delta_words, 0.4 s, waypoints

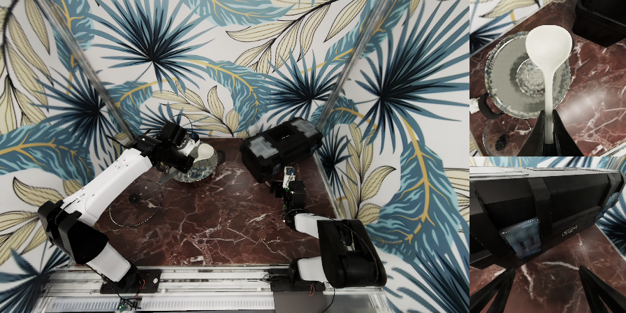R 240 702 421, 4 40 92, 100 -7 -2, 93. L -181 574 418, 20 88 43, 85 6 -52, 11. Camera 796, 1 78 62, 100 -1 0

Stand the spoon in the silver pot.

R left 7 down 1 tipnear 2 ccw 10 tipleft 1 close 8 L left 65 down 77 away 30 tipnear 21 cw 6 tipleft 11 close 11
